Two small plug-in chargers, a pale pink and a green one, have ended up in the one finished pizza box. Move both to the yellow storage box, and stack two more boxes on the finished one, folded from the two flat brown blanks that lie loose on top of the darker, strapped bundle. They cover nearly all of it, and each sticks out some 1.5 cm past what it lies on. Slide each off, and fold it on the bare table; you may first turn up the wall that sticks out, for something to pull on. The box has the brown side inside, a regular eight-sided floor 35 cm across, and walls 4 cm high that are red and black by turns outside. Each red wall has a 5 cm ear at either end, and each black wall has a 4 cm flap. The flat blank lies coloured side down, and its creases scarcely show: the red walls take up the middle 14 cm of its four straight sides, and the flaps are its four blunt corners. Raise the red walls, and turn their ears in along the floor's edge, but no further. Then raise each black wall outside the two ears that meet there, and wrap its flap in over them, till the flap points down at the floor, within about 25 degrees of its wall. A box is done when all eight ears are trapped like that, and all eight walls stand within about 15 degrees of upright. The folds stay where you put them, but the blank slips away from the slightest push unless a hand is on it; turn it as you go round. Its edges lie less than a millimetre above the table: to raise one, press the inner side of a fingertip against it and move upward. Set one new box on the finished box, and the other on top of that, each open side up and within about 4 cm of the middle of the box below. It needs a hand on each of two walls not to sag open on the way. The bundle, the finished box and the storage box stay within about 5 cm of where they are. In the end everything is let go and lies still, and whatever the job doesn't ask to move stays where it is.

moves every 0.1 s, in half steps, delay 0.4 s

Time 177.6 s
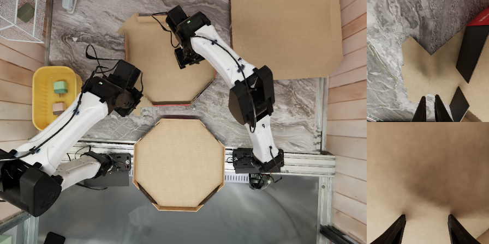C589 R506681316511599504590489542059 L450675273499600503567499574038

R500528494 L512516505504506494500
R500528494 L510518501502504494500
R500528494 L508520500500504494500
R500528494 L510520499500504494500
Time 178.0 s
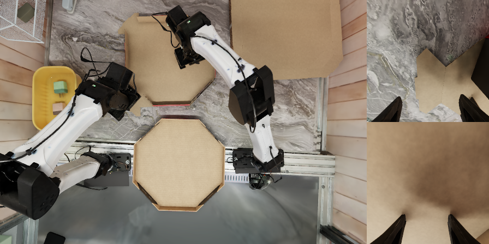C589 R506681316511599504590489542059 L447678272498600503569499573075

R500526494 L510520499500504494500
R500528494 L510516499500504494500
R500528494 L510510499500504494500
R500528494 L510506499500504494500
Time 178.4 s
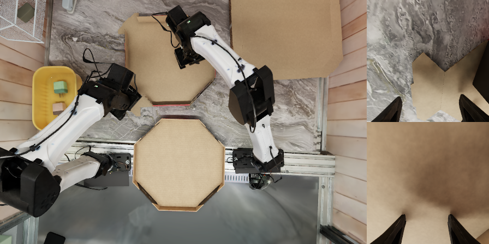C589 R506681316511599504590489542059 L447681273499600503569498572075

R500528494 L510504497500504494500
R500528494 L510504497500504494500
R500528494 L510504497500504494500
R500528494 L510504497500504494500
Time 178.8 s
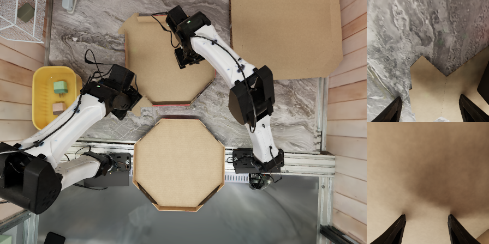C589 R506681316510599504590489542059 L447682273499600503569498572075

R500528494 L510504497500504494500
R500528494 L508504500
R500528494 L508504500
R500528494 L506504500
R500528494 L506504500
R500526494 L508504500
R500528494 L506504500
